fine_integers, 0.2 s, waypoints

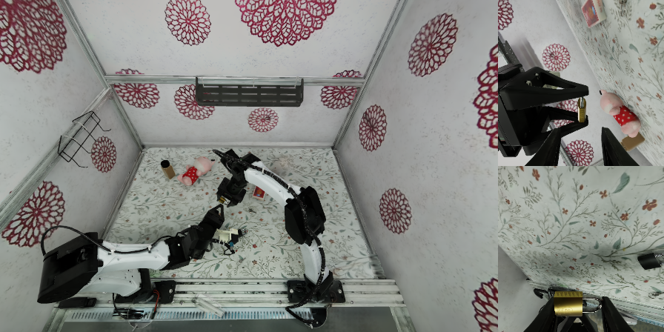R 294 36 151, -10 45 -89, -36 -85 -39, 41. L 249 55 160, 92 -28 -26, -10 48 -87, 39. Camera -135 -57 878, 65 -1 -76, 0 -100 1
29393,3580,15094,-26425,4661,2515,4137,24872,5518,16010,-7949,17852,-9761,3913

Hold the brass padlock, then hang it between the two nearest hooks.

29367,3605,15030,-26423,4558,2628,0,27015,4676,15723,-7911,17859,-9714,3926
